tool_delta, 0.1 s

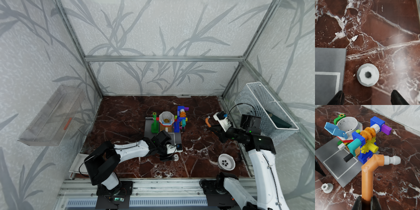R 300 623 355, -54 58 60, 75 2 66, 12. L 93 825 283, 63 78 2, 2 1 -100, 55. Camera 894, 0 77 64, 100 0 0

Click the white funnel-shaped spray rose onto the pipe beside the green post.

R505496499502505497488 L496498504501497499501
